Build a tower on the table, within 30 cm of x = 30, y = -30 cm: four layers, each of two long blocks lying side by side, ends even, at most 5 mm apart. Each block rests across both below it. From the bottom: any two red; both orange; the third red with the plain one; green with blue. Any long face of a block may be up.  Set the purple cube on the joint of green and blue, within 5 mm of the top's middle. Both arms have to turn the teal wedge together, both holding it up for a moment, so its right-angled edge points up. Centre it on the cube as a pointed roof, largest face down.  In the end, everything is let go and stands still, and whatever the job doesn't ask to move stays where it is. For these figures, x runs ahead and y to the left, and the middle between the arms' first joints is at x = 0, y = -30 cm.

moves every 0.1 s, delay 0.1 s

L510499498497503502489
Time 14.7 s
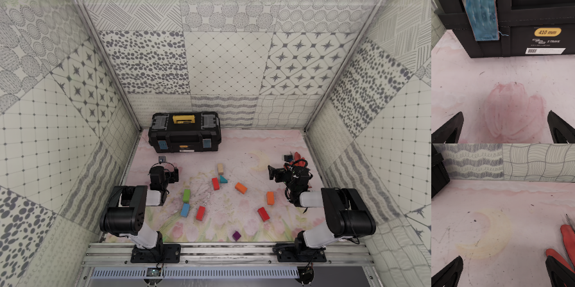C551 R584703376483539591599505516094 L434711374492549587600505507091

L520497495495507504489
L541495490487517509494
L556491487481525514500
L566492484474534520500
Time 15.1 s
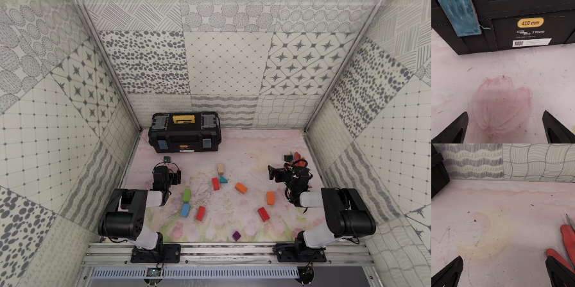C551 R584703376483539591599505516094 L445709373501556583599510492083

L568501477467539524500
L567513468460543529500
L565519460456546531500
L566525454453548533500
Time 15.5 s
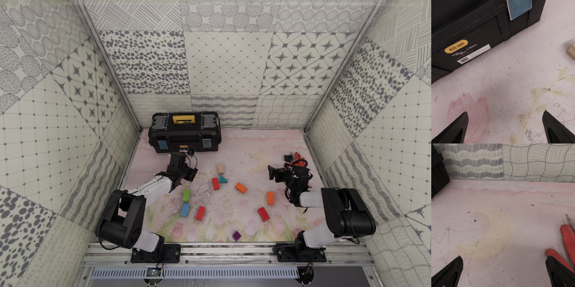C551 R584703376483539591599505516094 L470703373516577562583524449083

L564524449453549533500
L558524448456545531500
L551524449460540528500
L529526454468529522500
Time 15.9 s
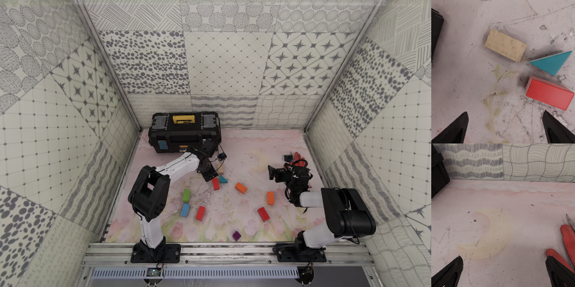C551 R584703376483539591599505516094 L497708367511597523542516411083

L510525461475520517500
L494518470483511511500
L491510480489506507500
L494504488493503504500
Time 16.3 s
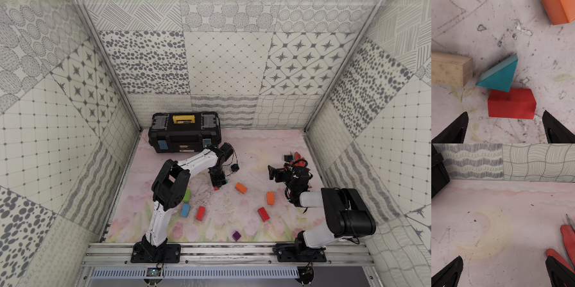C551 R584703376483539591599505516094 L501715359501600506525505403083

L496502491494502502500
L496502491495501502500
L497502492495501502500
L497502492495501502500
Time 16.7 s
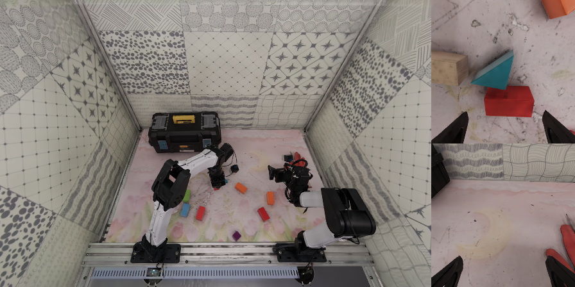C551 R584703376483539591599505516094 L501715359501600505525505403083

L497502492495501502500
L498502493496501502500
L498501495497501501500
L499500497
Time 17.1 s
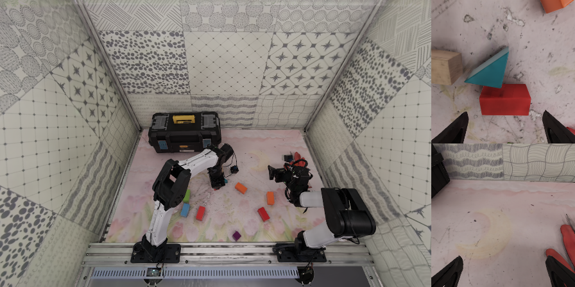C551 R584703376483539591599505516094 L500716357499600502524502403083

hold
hold
hold
hold
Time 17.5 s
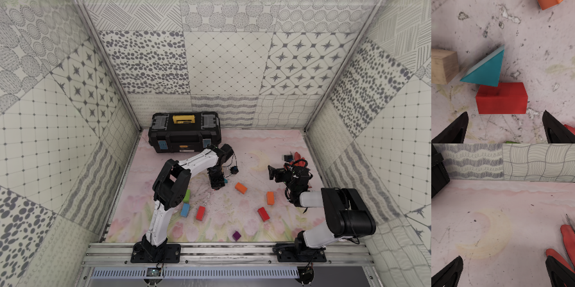C551 R584703376483539591599505516094 L500716357499600501524501403083

L499504503
L498509505500498500500
L499514505
L499518505
L500517504
L499517502
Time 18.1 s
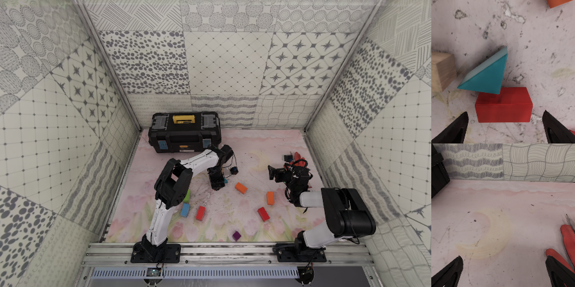C551 R584703376483539591599505516094 L500719358499600501524501403083

L498515500
L498513500
L498510500
L498508500
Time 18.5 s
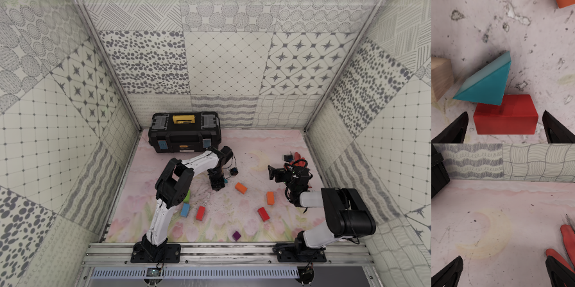C551 R584703376483539591599505516094 L500721358499600501524501403083

L497507499
L497507498
L496507498
L496507498
